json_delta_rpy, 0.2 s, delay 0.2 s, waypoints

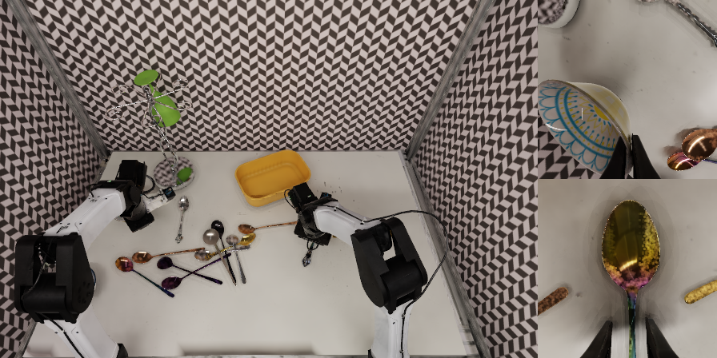R 386 -182 15, 29 -15 -94, -40 -92 3, 31. L 406 343 85, 30 25 -92, -74 -55 -39, 5. Camera -88 -41 889, 62 0 -78, 0 -100 0

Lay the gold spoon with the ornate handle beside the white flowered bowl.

{"right": {"position": {"x": -0.3, "y": 0.0, "z": -0.7}, "rotation": {"roll": 0.0, "pitch": 0.5, "yaw": 0.0}, "grip": 0.34}, "left": {"position": {"x": -21.6, "y": -66.4, "z": 50.0}, "rotation": {"roll": 0.4, "pitch": -3.9, "yaw": -7.1}, "grip": 0.00}}
